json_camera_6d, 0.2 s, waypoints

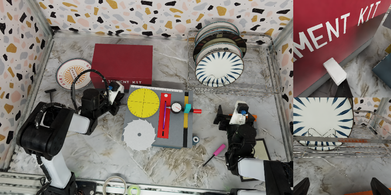R 349 49 868, 16 -74 65, 99 13 -11, 93. L -112 -8 949, 62 -41 67, 73 61 -30, 0. Camera 887, 1 -43 -90
{"right": {"position": [0.349, 0.049, 0.868], "rotation": [0.004, -0.658, -0.753, 0.986, 0.126, -0.105], "gripper": 0.093}, "left": {"position": [-0.112, -0.008, 0.949], "rotation": [0.288, -0.677, -0.677, 0.732, 0.612, -0.301], "gripper": 0.000}}

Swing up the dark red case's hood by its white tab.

{"right": {"position": [0.349, 0.049, 0.868], "rotation": [0.004, -0.658, -0.753, 0.986, 0.126, -0.105], "gripper": 0.093}, "left": {"position": [-0.111, -0.036, 0.916], "rotation": [0.255, -0.670, -0.697, 0.737, 0.601, -0.309], "gripper": 0.000}}
